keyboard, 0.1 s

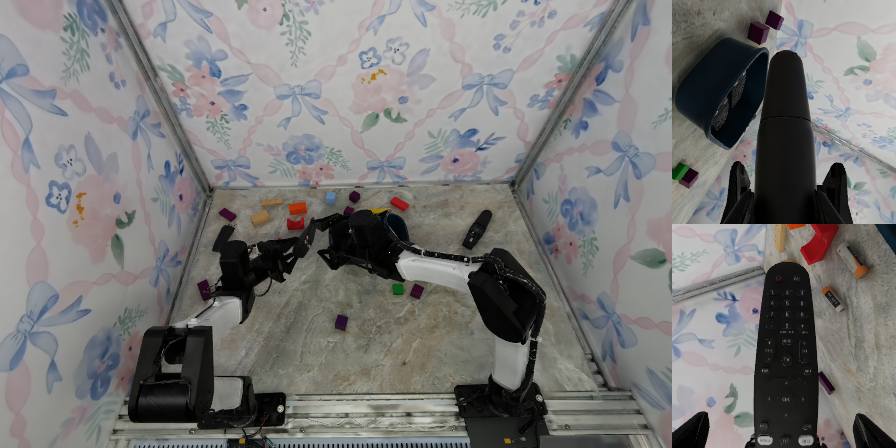R -63 712 496, -78 39 49, 16 88 -44, 83. L -126 714 471, 67 23 70, -17 -88 45, 37. Camera 882, -2 80 61, 100 2 0

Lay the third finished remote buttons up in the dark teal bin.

R> a2 f2 L> x37
